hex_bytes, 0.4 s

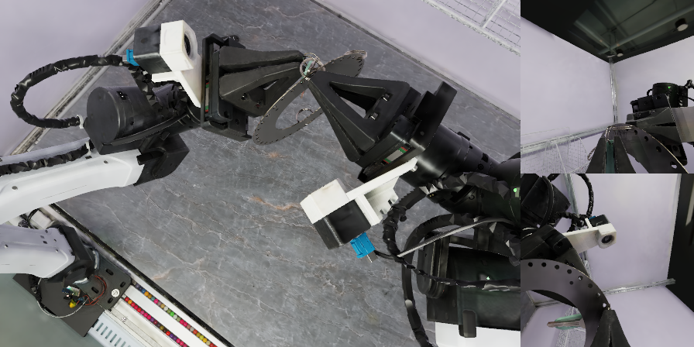R 57 307 166, -82 -12 56, 16 -99 3, 2. L 28 324 197, 77 -64 -3, 1 6 -100, 6. Camera 769, 0 96 27, 100 0 0

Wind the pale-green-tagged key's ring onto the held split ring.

8018067FA800800800FFF80D7EE7F280C812814EFE
